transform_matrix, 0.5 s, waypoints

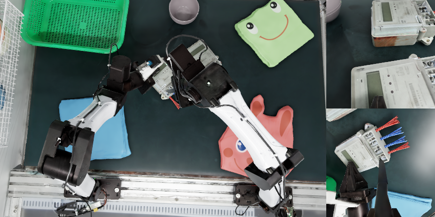R 336 17 206, 14 20 -97, -94 -27 -19, 18. L 429 97 63, 48 -67 -56, -82 -58 -2, 0. Camera 175 59 940, 13 1 -99, 4 -100 0
right matrix: 0.304 -0.942 0.139 0.336 -0.940 -0.274 0.201 0.017 -0.152 -0.192 -0.970 0.206; gripper: 0.018
left matrix: 0.312 -0.818 0.484 0.429 -0.471 -0.576 -0.669 0.097 0.825 -0.019 -0.564 0.063; gripper: 0.000

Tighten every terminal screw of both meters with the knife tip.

right matrix: 0.321 -0.928 0.191 0.327 -0.933 -0.276 0.229 0.010 -0.160 -0.252 -0.954 0.234; gripper: 0.000
left matrix: 0.344 -0.814 0.468 0.424 -0.481 -0.581 -0.656 0.099 0.806 0.001 -0.592 0.055
